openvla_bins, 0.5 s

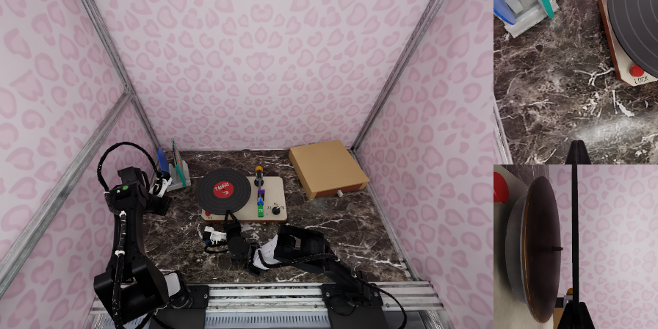R -74 203 848, -25 -73 64, 0 -66 -75, 4. L -309 157 783, 12 28 95, 97 18 -17, 0. Camera 888, -1 -65 -76

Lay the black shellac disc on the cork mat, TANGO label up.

127 135 136 128 128 128 0 128 128 128 128 128 128 0
